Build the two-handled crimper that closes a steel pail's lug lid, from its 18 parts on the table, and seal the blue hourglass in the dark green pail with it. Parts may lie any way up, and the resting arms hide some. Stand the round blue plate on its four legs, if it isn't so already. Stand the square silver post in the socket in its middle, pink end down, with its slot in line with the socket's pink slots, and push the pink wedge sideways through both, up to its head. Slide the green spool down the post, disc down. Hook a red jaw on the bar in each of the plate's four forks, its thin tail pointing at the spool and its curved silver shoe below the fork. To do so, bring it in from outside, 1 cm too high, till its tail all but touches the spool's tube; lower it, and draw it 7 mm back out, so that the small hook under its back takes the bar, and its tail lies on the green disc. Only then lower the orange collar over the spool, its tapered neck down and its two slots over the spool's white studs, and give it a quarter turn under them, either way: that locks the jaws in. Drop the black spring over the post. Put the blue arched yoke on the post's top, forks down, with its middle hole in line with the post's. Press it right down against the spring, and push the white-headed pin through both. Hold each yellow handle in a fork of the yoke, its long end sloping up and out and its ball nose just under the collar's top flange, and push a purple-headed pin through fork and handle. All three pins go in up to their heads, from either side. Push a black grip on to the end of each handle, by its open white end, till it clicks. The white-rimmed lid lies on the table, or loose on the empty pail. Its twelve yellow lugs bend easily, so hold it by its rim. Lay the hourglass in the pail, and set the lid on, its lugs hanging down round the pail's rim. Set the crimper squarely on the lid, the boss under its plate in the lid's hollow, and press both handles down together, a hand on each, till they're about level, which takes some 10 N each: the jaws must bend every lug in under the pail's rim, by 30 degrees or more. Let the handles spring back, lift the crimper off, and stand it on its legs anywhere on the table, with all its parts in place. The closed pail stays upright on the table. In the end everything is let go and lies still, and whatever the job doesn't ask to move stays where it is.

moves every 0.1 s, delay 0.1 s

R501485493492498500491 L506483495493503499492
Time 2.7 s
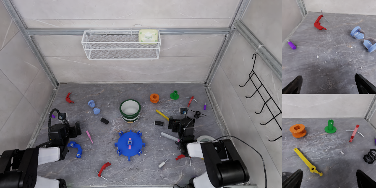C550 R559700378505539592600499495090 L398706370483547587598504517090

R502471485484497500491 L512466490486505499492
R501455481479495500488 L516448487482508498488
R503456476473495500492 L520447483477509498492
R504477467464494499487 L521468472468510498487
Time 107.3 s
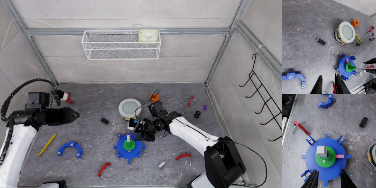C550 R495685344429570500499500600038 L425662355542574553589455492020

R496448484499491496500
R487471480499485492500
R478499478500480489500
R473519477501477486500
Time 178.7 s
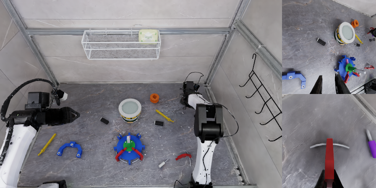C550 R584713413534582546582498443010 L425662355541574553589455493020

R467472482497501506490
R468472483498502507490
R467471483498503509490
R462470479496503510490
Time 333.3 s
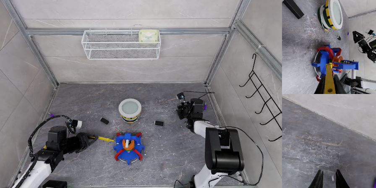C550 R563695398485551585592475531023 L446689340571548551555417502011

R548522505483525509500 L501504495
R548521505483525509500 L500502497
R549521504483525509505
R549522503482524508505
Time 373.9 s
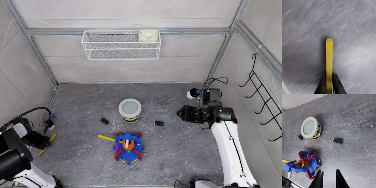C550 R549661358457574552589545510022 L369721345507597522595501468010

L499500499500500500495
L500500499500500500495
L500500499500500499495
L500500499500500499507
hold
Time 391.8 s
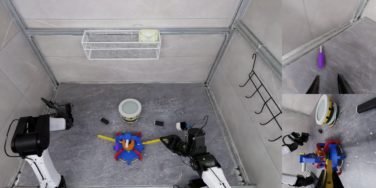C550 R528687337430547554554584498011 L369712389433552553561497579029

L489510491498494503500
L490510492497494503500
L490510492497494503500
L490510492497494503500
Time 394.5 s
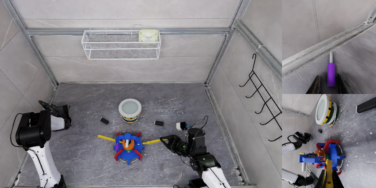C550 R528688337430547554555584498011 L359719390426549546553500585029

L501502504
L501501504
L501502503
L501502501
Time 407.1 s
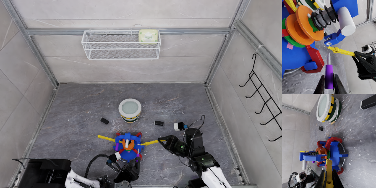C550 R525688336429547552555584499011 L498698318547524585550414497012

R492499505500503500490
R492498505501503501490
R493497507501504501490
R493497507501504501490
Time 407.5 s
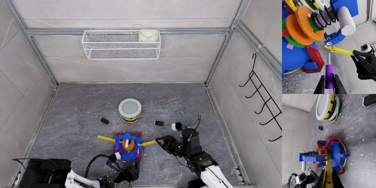C550 R522688336429548551555584498011 L498698318547524585550414497012

R495497507501503501490
R498496507502503501490
R499495507503503501490
R500495506503503501490
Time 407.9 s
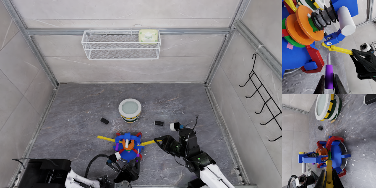C550 R521689336429549551555583496011 L498698318547524585550414497012

R499496505502502501490
R500496505
R499496504
R499496503
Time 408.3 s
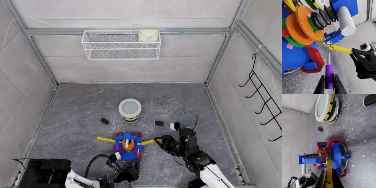C550 R521688337430549552555583496011 L498698318547524585550414497012

R499496502
R499498501
hold
hold
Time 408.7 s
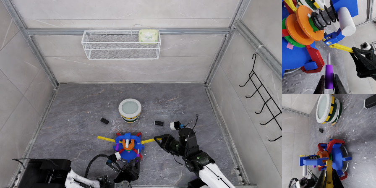C550 R520688338430547554554584496011 L498698318547524585550414497012

R501503498
R501503498
R501503498
R501503498
R501503498
R501503498
R501502498
hold
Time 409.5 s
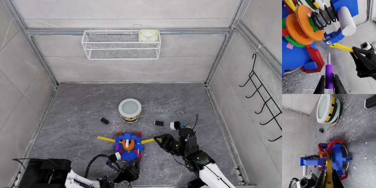C550 R520688338430548553554584496011 L498698318547524585550414497012

hold
hold
hold
hold
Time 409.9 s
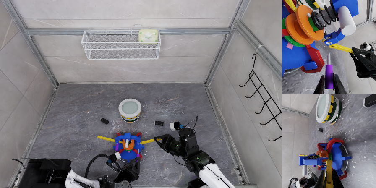C550 R521688338430548553554584495011 L498698318547524585550414497012

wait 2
R501498501
R502497502
R500497502
R498497502
R497496502
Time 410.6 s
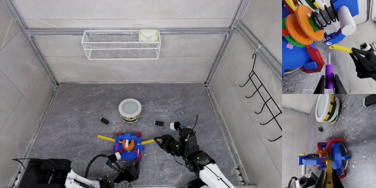C550 R521689337430548552555584496011 L498698318547524585550414497012

R498496503
R499496503
R499496503
R499495503
R499496503
R499495503
R499495503
R499494503
R500496502
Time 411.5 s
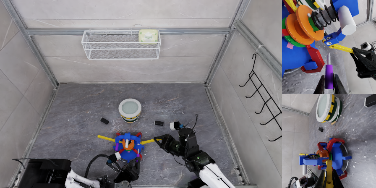C550 R520688337430548553555584496011 L498698318547524585550414497012

R500498502
hold
hold
R498499501
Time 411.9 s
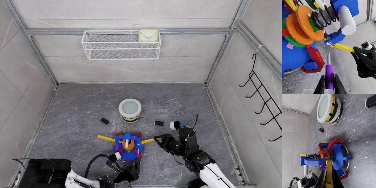C550 R520687338430548553554584496011 L498698318547524585550414497012

R496500500
R495501500
R495501501
R497502501
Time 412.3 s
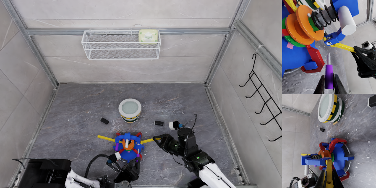C550 R519687338430547553554584497011 L498698318547524585550414497012

R498502501
hold
R501502500
R501502500
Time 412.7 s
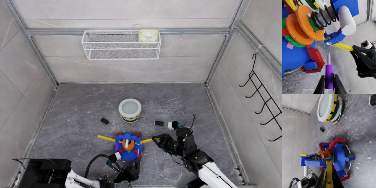C550 R518687338430548553554584496011 L498698318547524585550414497012

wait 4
R501502499
hold
R500502499
R500502499
R497502499
R495502500
R495502500
R494503500
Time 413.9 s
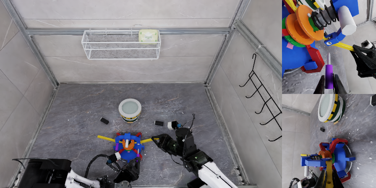C550 R517687338430547553554584497011 L498698318547524585550414497012

R493502500
R493502500
R496501501
R498501501
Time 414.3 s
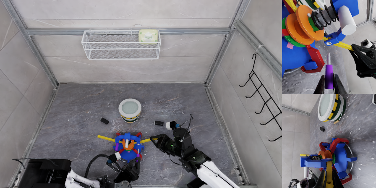C550 R516688338430548553555584497011 L498698318547524585550414497012

hold
hold
hold
R498500500
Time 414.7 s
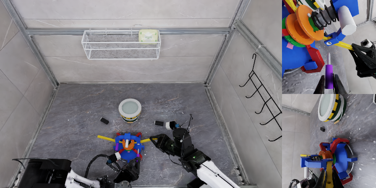C550 R515688338430548553554584496011 L498698318547524585550414497012

hold
hold
hold
hold
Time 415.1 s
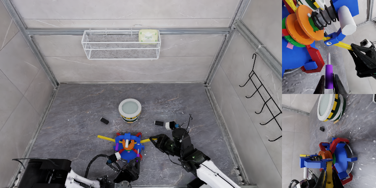C550 R515688338430548553555584496011 L498698318547525585550414497012

L500499504
L499499508499500500490
L499498507
L499498509
L499497510499499500490
L499496509
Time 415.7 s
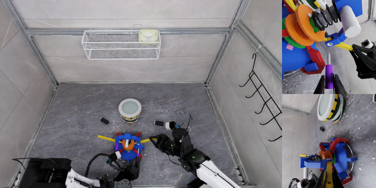C550 R515688338430548553555584496011 L498699319547526584550414498012

L500495510
L501494510
L502493509
L502492507
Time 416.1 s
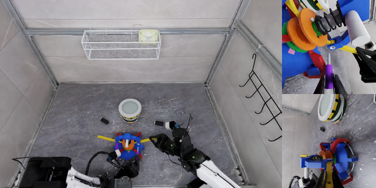C550 R515688338430548553554584496011 L497700321546527585552414500012

L503492504
L503492504
L502491504
L502491504
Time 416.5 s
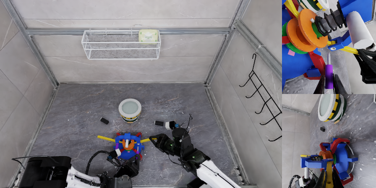C550 R515688338430548553554584496011 L497700322546528584552415499012

L502491503
L503492501501500497490
L502493501
L501495500
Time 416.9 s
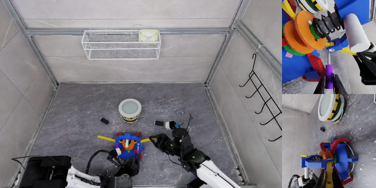C550 R515688338430548553554584496011 L497699323546527585552414499012

L500496500
hold
hold
hold
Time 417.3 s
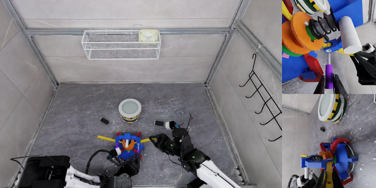C550 R515688338430548553554584496011 L498697323547526585550414499012

hold
L500501503
L500501505
L500501508
L501502508
L501502508
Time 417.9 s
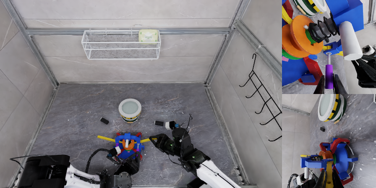C550 R515688338430548553554584496011 L497697324546526585550413499012

L501502508
L500502506
L500502504
L500502502
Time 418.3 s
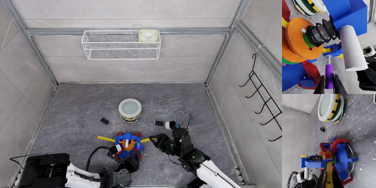C550 R515688338430548553555584496011 L498697326547526584550413499012

L500502502
L500502502
L500502502
L500502501
L500502501
L500502501
